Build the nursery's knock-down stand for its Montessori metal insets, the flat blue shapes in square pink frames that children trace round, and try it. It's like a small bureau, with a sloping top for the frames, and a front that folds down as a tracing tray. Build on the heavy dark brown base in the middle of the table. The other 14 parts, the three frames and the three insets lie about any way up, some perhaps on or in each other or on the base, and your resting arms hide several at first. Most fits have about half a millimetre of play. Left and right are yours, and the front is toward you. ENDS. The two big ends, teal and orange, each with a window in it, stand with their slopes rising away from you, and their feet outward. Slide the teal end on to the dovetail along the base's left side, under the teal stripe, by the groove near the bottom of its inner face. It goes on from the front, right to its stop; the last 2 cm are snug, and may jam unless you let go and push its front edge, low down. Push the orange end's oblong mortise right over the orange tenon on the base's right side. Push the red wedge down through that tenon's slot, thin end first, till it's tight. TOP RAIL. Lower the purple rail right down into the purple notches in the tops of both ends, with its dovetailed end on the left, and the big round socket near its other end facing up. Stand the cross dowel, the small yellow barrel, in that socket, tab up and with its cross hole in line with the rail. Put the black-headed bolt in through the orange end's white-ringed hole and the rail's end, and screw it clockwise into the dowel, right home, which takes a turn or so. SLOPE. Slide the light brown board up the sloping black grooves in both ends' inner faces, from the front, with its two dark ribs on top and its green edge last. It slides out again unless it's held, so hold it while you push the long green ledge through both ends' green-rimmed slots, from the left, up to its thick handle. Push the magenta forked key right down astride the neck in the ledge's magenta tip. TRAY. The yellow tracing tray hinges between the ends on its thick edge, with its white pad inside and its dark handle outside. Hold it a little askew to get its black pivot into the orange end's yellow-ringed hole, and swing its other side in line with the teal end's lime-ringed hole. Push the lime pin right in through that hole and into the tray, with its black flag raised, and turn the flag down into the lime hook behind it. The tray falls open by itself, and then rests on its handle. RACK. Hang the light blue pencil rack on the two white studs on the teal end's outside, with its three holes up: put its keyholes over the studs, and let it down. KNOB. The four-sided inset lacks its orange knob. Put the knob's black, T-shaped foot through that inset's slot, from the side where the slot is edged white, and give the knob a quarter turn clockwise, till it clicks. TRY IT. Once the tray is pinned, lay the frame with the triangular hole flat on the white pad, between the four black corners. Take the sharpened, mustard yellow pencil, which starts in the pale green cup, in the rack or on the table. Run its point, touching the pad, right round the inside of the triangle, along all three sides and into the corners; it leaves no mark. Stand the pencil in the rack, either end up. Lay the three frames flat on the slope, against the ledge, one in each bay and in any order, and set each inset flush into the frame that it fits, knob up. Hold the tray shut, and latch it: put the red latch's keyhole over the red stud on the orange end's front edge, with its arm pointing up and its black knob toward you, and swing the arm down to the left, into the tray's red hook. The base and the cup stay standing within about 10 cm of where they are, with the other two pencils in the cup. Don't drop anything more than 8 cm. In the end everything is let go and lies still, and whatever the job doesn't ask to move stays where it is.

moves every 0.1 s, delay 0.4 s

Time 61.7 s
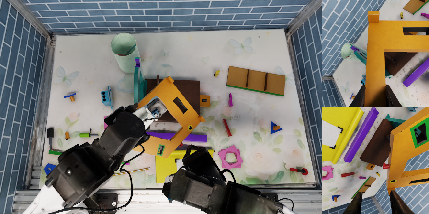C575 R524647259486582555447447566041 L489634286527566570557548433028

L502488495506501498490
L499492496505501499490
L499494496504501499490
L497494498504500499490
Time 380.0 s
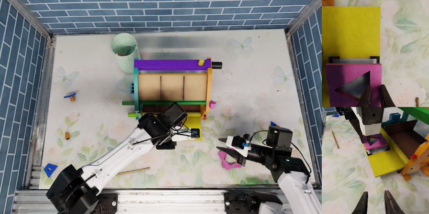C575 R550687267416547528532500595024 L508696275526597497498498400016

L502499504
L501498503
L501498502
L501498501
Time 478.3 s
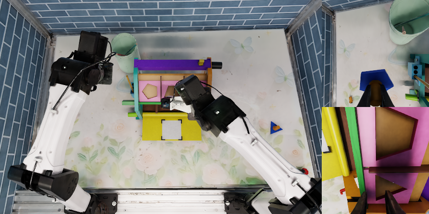C575 R529664305500589546505454589026 L449656326482587545597523495014

R561526481476525509500 L557501475504515500490
R558533482479521509500 L553507479505514499490
R553541477482517509500 L543508486506511499490
R550539475486514509500 L535505491506508498490
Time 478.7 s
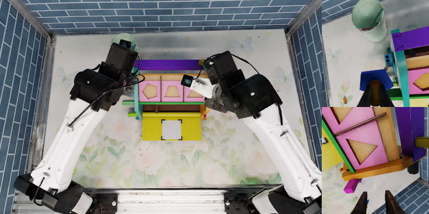C575 R550657306503596529543472586026 L474653315494587549594522473014

R550534475490515508500 L522502501507504497490
R551530478492515506500 L513501507507502497490
R556529480492518502500 L505501510506500498490
R560529482491521498500 L502498511506499498490
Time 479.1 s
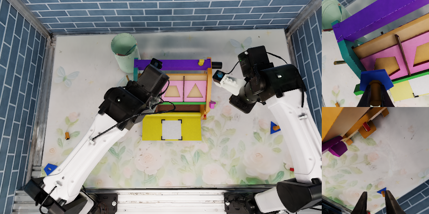C575 R569671301502600507561493579026 L487659308499588548589523460014

R560524486490521494500 L500497511505499498490
R560523489488521491500 L499498509504499499490
R551521490488518490500 L499497508504499499490
R543514491490516491500 L498496508504499499490
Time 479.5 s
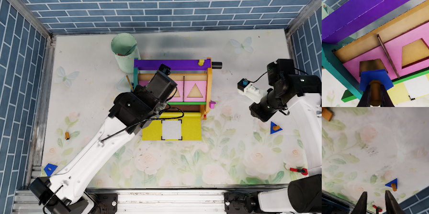C575 R591683294500600496579503561026 L490662308502587550588523458014

R532505494494512492500 L498496507504499499490
R525501495495509493500 L498495507503499499490
R518500495496507495500 L498494507503499499490
R514500495496506496500 L498493507504499499490
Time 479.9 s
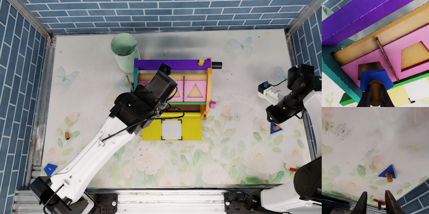C575 R606691291504599484589504546026 L490663309502586550588523458014

R511499495496505497500 L498493506503499499490
R509498496496504497500 L499494504503499499490
R506497496497503498500 L499495502
R503497496497502498500 L500496501
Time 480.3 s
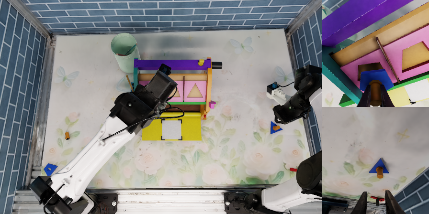C575 R613693290507598481592501539026 L490663309502586551588523458014

R502496495497502498500 L500496500
R501496496497502499500 L500497500
R501496496497502499500 L500498499
R501496496497501499500
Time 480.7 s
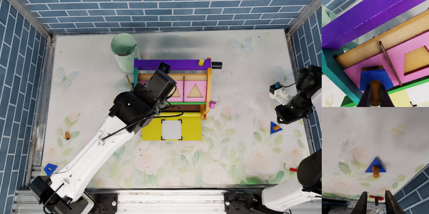C575 R614693291508598480593500537026 L490663310502585552588523459014

R501497495497501499500
R500498495
R500499497
hold
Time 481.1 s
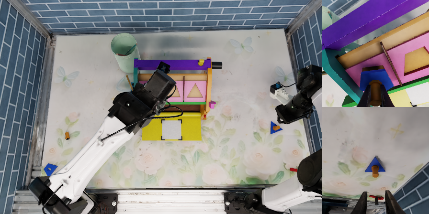C575 R615693290509597479593499536026 L490662310502585553588523460014

hold
hold
hold
L499507501499500501490
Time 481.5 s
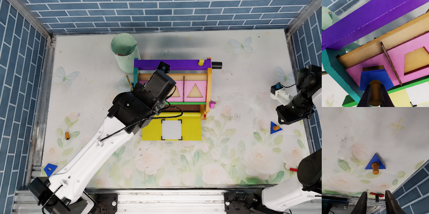C575 R615692289509597477593500536026 L490662310502585553588523460014

L497514503498500501490
L497514503
L497512502
L499508502
L501507501
L500507501
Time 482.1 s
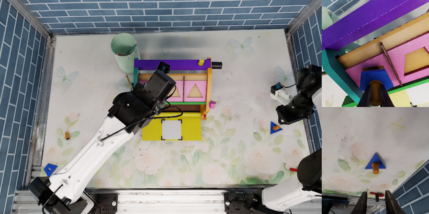C575 R615692289509597477593500536026 L489663311502585553589523460014

L500507501
L500507500
L500507500
L501506500
